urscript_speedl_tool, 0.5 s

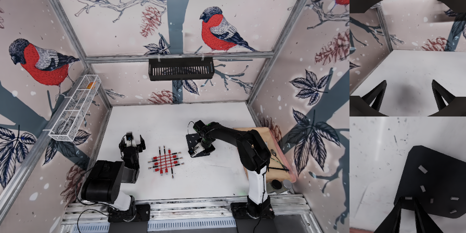R 178 872 430, 3 100 0, -44 1 90, 26. L -262 766 461, -24 18 95, 97 7 23, 92. Camera 891, -1 77 64, 100 1 0

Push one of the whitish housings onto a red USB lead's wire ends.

speedl(in_tool([0.000, -0.002, 0.004, 0.02, 0.00, 0.00]), a=5) # right
rq_move(182) # right
speedl(in_tool([0.000, 0.000, 0.000, 0.00, 0.00, 0.00]), a=5) # left
rq_move(0) # left
